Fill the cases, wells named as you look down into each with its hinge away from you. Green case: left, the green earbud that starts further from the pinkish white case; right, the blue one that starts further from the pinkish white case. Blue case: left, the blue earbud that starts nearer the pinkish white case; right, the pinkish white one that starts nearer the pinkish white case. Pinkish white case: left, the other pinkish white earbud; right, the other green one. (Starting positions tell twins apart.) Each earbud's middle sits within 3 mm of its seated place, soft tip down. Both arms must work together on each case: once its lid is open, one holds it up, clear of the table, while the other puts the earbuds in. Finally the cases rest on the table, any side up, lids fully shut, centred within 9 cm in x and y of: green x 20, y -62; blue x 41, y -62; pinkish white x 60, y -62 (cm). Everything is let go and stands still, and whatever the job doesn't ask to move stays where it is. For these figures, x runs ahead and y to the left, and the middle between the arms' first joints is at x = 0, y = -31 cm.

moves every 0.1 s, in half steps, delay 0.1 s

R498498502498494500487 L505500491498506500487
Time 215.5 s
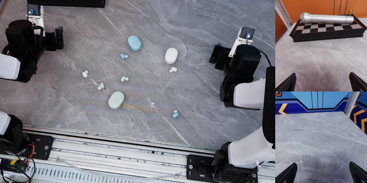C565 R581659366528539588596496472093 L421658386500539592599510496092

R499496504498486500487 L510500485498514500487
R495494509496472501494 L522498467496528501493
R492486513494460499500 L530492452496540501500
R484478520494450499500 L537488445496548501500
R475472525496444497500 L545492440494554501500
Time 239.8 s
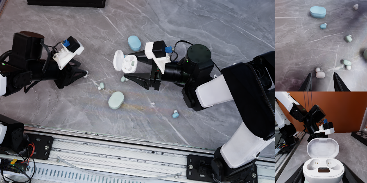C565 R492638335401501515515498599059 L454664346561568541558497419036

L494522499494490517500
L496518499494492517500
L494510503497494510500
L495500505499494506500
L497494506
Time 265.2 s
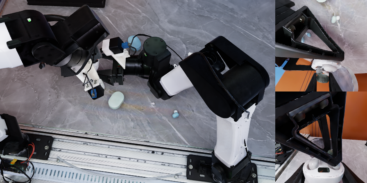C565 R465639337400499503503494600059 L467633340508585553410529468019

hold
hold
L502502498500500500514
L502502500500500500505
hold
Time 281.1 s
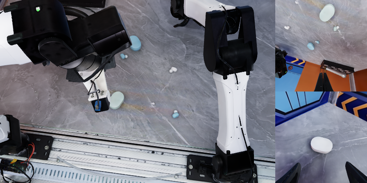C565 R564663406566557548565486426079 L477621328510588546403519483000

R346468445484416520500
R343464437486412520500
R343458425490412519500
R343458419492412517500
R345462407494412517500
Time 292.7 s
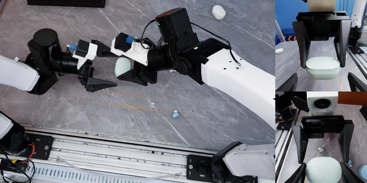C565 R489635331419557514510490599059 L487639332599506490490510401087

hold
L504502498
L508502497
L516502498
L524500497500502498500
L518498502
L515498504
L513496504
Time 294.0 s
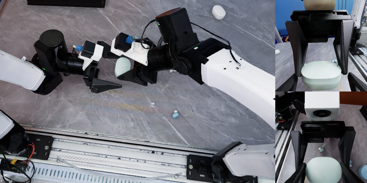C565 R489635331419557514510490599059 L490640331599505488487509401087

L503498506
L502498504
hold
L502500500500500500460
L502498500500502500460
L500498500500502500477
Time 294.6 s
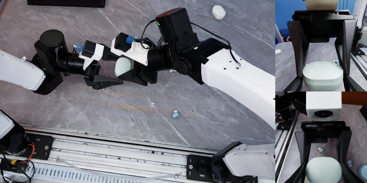C565 R489635331419557514510490599059 L491640332599506489488509401058

L500500500500502500488
L500500500500500500489
L500500500500500500489
R500500500501500506500
R500498500502500512500
R502496498503498526500
R502496498505496538500
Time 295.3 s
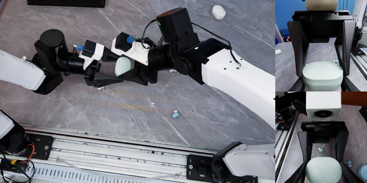C565 R489634331417554514510490599059 L491639332599506489489510401058

R504494498506496544500
R504490498506494546500
R504488498506494544500
R504486498505496542500
R504486498505494540500
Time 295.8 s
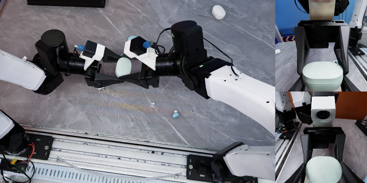C565 R490634331406531514511489599059 L491640332599506489488509401058

R504486499503494538500
R504486499503494536500
R504484498504496534500
R506484497504496532500 L498498496
R505484495504498530500 L498500496
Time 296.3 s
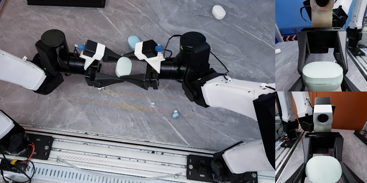C565 R490634331401512512511490599059 L491640332599506489489508401058

R505484495503498526500 L498498496
R507484495503498522500 L499500494
R505484495502498516500 L499500494
R505486495501500510500 L499502494
R505490495499500506500 L499504494
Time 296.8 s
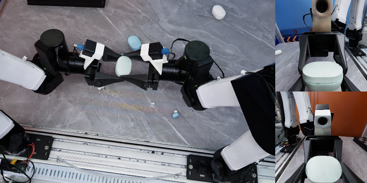C565 R490633331401501511510488599059 L491639332599505490489510401058

R505492495497500504500 L499508494
R505494495497500504500 L499508494
R505494495 L499508494
R504494498497500504518 L498510496
R504494498498500502518 L498510496
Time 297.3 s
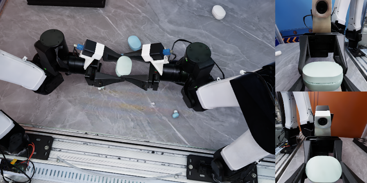C565 R491632331401499510510490599065 L491638331599504488487511401058

R502500500500500500512 L498508502
R498510498 L499504508
R498512496 L499502510498494502490
R498512498 L499500510
R498512498 L499498510
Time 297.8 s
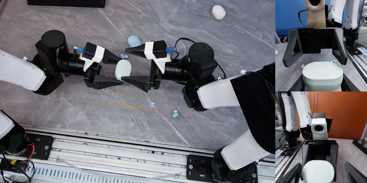C565 R491631331401497511511490599077 L491640330599506486485509401058

R498510500 L501496510
R500506500 L501494508
L501494504
L500494502
L500494502
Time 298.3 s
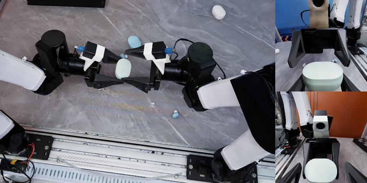C565 R491632331401499511511490599077 L491640331599506488488509401058

L500496500
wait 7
R498500500500500498500
R498500500499502494500
R496502501498502486500
R494504501497502480500
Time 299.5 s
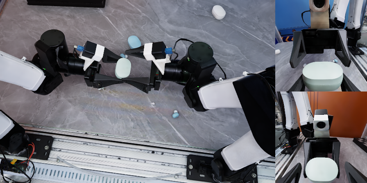C565 R491631330401501511511490599077 L491640331599506488488510401058

R493508505495504474500
R493512509494506469500
R493520509491506465500
R495524507489506461500
R495530507488508455500
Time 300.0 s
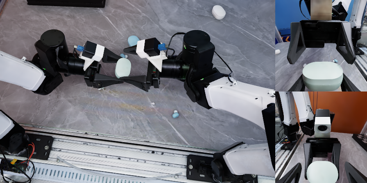C565 R490629331402516513511487599077 L491640331599506488488510401058

R496530502488508451500
R498528500487508447500
R502528500487508445500
R504528499490506451500
R508528497491506459500
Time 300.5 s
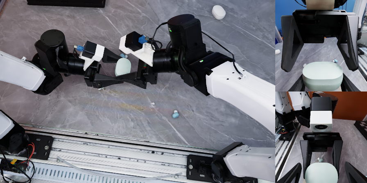C565 R488630331411542515511488599077 L491640331599506488488510401058

R510530497490504471500
R508524499492504481500
R504516503495502489500
R499506504499500494500
R495500507
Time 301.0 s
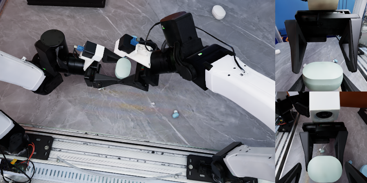C565 R490634330417554515512490599077 L491640331599506488488510401058

R495496507
R495496507
R496498502
hold
hold
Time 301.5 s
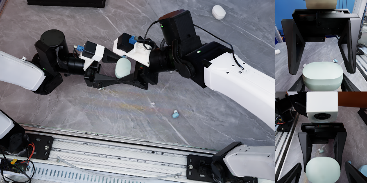C565 R489634331417554515511490599077 L491640331599506488488510401058

hold
hold
hold
R498500502
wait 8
R498498502500500500476
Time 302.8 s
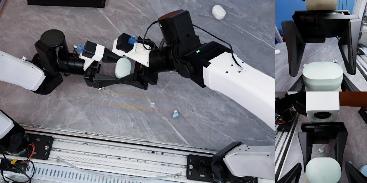C565 R489634331417554515511490599077 L491640331599506488488510401058

R498498502500500500476
R498498502500500500487
R500500502500500500495
R500500502500500500495
R500500500500500500495
R500500500500500500505
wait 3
L502500500500502500531
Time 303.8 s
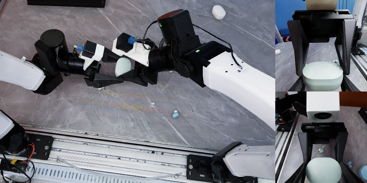C565 R489634331417554515511490599059 L491640332599506489488510401058

L502500500500502500531
L500500500500500500520
hold
L500504500
L500504500
L488504502
L478504503
L456504506
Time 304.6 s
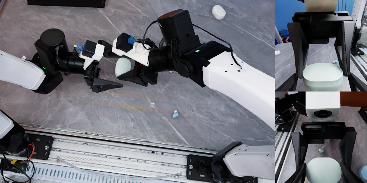C565 R489634331417554515511490599059 L490639332599505488488511401087

L442506505496500501500
L452508500
R502504504498500498500 L465514494492504503500
R503510506494500497500 L473520493488504504500
R503514508491500495500 L489520495490502503500
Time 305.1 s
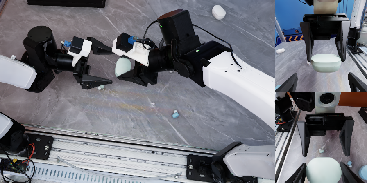C565 R488634331417554515511490599059 L483639334599505489489509401087

R504516503491500495500 L505518493492500503500
R506516501491500495500 L515516492492500501500
R508514499493500495500 L520516495492500501500
R508512501493500495500 L518516500492498503500
R506510499494500497500 L518512502494496503500
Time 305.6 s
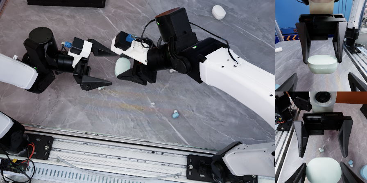C565 R488636332419557513511493599059 L484640333599505488488506401087

R506508499 L519508504
R506508499 L521508505
R506508499 L515508508
R506506499 L511508511
R504506498 L507508509
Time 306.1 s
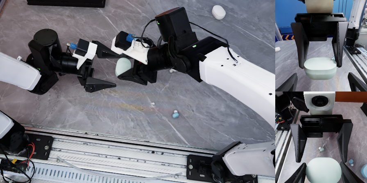C565 R489636332419557513511494599059 L486640332599505488488506401087

L505506509
L505506507
L505506507
L505506505
L502504504
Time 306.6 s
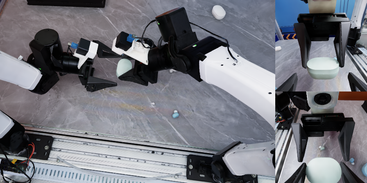C565 R489637332420558512511495599059 L487641333599506489489505401087

hold
hold
hold
hold
hold
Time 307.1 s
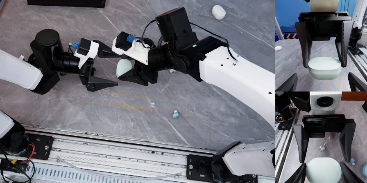C565 R489637332419558512511495599059 L487641334599506490490505401087

L504502498
L506502497
L512502496500502498500
L516500496
L518500496499502496500
L520498495
L516498498499502496500
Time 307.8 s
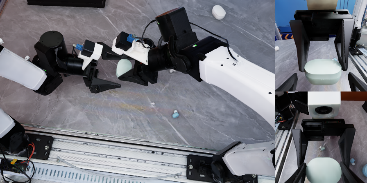C565 R489637332419558512511495599059 L490642332599505487487504401087

L512496498
L506496501
L502496500
hold
hold
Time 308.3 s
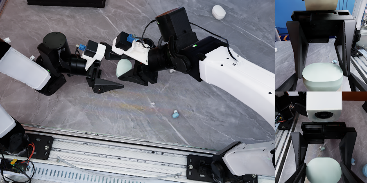C565 R489637332419558512511495599059 L492642332599504487487504401087

hold
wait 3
L500500500500500500460
L500500500500500500460
L500500500500500500477
L500500500500500500488
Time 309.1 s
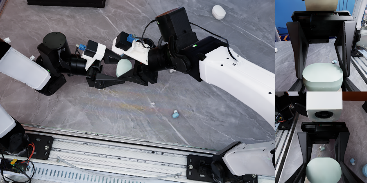C565 R489637332419558512511495599059 L492642332599503487487504401058

L500500500500500500488
L500500500500500500488
R500498502501500506500
R502498502502500512500
R502496500503498524500
R504494499507498535500
R504492498507500541500
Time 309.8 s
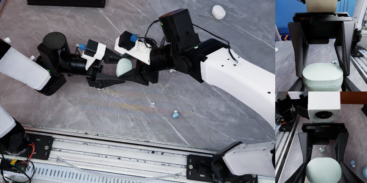C565 R490637332414550511510496599059 L492642333599504488488503401058

R504490498508500543500
R504490498507500539500
R504490498507500537500 L500496498
R504490498507500535500
R504492499504498534500
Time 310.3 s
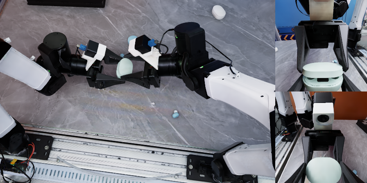C565 R491635332404526512511495599059 L492642332599504488487504401058

R502492500504500532500
R502492498504500530500
R504494498504502528500 L500498498
R504494499503502526500 L499498496
R504494499503502520500 L499498496
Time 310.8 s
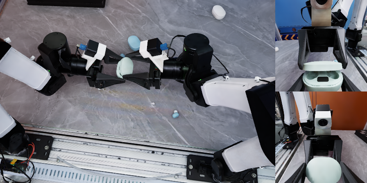C565 R492635332401508510510495599059 L492642333599504489489504401058

R502494498502504516500 L499498496
R501496496501504510500 L499498494
R502498498501504506500 L499500494
L499502494
R500504498 L499504496
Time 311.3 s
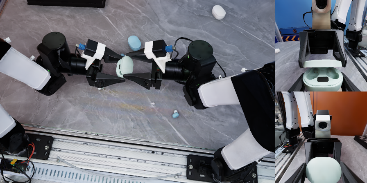C565 R492633332401501510510493599059 L492641333599503489489506401058

R500506498 L499506494
R500506498 L499506496
R500506500496502501519 L500506498
R500506500496502499519 L500506498
R500504502498502498512 L500504502
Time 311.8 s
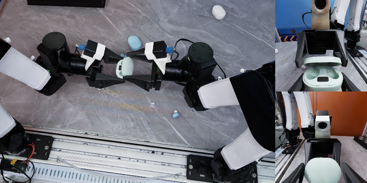C565 R492634332401500511511494599076 L492641331599503485485504401058

L501502508
L501502510
L501500510
L501500510
L501500508
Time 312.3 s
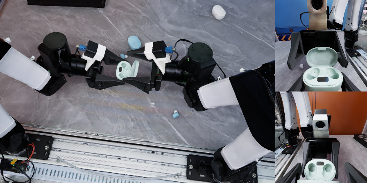C565 R492634332401501512512496599077 L492642331599503485485503401058

R500496498 L499498506
R500494498 L499498504
R500494498
hold
hold
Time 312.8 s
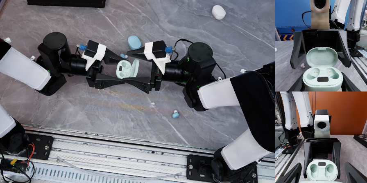C565 R492634332401501512512495599077 L492642332599504487487503401058

hold
hold
R514494498
R528486496
R554478493500498498500
R571474491
